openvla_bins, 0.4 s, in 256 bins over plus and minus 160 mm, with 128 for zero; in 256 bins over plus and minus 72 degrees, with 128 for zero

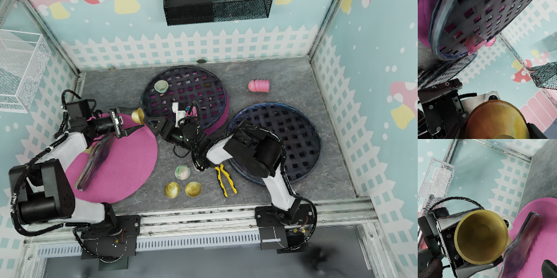R -200 -55 863, -89 -42 20, 14 16 98, 91. L -253 -76 864, 86 -28 43, -20 -95 -23, 57. Camera 899, -2 -46 -89

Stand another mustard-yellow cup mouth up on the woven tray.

105 114 127 128 124 131 253 128 128 128 128 128 128 123
